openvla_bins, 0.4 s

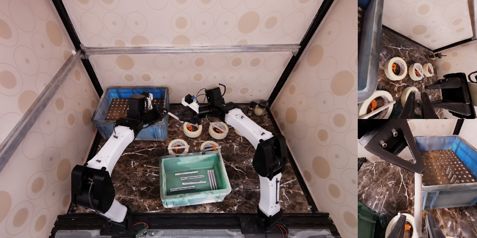R 17 -13 843, -91 19 37, 10 -76 65, 25. L -64 -35 829, 63 -22 75, 63 -43 -65, 11. Camera 886, 0 -64 -77

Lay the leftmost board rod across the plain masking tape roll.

119 130 131 128 128 128 75 128 128 128 128 128 128 0
